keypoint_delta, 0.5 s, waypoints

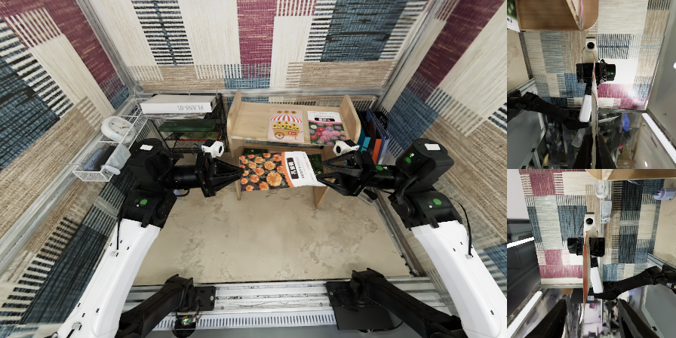R 170 340 265, -99 1 14, 0 100 -3, 49. L -40 333 257, 100 0 9, 0 -100 1, 2. Camera 799, -1 78 63, 100 1 0

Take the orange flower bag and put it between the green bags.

R474493510499503459498494462 L500501499500505485500496486
